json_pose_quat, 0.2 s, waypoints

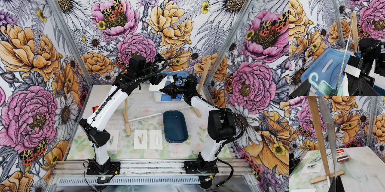R 390 -63 304, 2 100 -1, 100 -2 -6, 1. L 383 -45 461, 58 -78 -24, -81 -54 -21, 70. Camera -156 55 882, 65 -1 -76, -1 -100 0
{"right": {"position": [0.390, -0.063, 0.304], "rotation": [0.506, -0.522, -0.483, -0.489], "gripper": 0.001}, "left": {"position": [0.383, -0.045, 0.461], "rotation": [0.213, 0.662, -0.429, 0.577], "gripper": 0.070}}

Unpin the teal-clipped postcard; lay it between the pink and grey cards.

{"right": {"gripper": 0.000}, "left": {"position": [0.382, -0.044, 0.463], "rotation": [0.213, 0.661, -0.428, 0.578]}}
